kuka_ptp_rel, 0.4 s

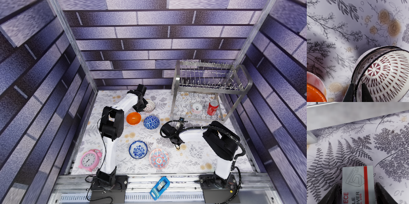R joints 49 108 53 -19 41 65, 310 -123 21, 63 -29 -72, -40 -91 2, 54. L joints -20 126 104 -49 0 -60, 477 141 76, 32 -9 -94, 61 -74 28, 13. Camera -130 56 884, 64 0 -77, -1 -100 -1

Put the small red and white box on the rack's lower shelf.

R: PTP_REL {A1 0.00, A2 0.02, A3 0.00, A4 -0.01, A5 0.00, A6 0.05}
R: GRIP(29.3)
L: PTP_REL {A1 -0.14, A2 0.34, A3 0.97, A4 -0.71, A5 -0.31, A6 -0.01}
L: GRIP(37.8)
